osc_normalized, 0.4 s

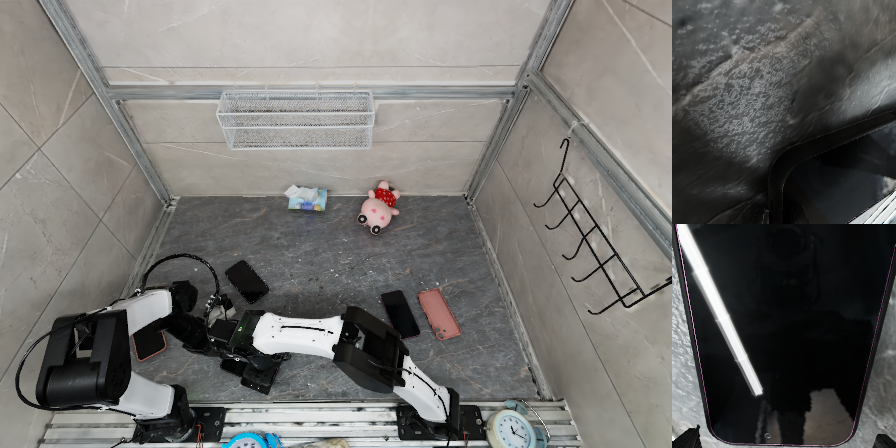R 116 104 31, 0 -1 -100, 94 -33 0, 79. L 162 237 16, -19 -51 -84, -26 -80 54, 13. Camera -117 -57 888, 64 -1 -77, -1 -100 0

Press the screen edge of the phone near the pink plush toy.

[-0.001, -0.002, -0.005, 0.000, 0.000, 0.007, -0.77, 0.001, 0.001, 0.000, -0.003, 0.001, 0.003, 0.71]
